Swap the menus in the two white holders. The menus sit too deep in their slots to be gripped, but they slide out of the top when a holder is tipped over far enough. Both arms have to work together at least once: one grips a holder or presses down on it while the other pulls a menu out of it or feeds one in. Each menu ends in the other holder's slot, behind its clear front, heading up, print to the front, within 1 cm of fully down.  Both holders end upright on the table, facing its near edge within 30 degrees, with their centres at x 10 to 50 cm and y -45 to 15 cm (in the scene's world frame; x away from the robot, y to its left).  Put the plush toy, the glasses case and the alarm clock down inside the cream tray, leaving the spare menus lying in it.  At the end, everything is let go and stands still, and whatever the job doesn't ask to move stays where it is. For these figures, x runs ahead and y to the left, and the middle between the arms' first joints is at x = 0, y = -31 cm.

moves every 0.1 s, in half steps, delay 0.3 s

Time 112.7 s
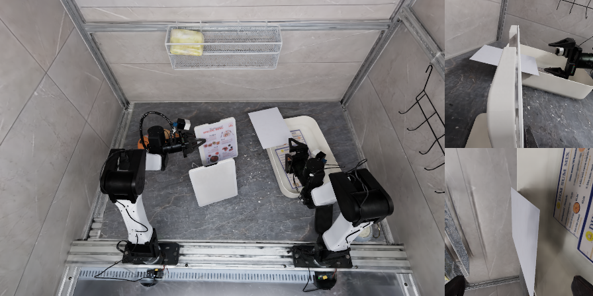C558 R566707375477521595504598480093 L479696378596507528529472408014

L500502500499500502531
L500502500499500502531
L500502500499500502524
L499502504
L499500504
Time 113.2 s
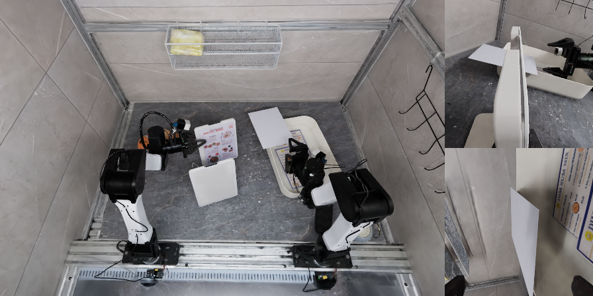C558 R566707375477521595504598480093 L479697378596507527528471408031

L499500504
L487496500
L474494498499498504500
L455492490499498507500
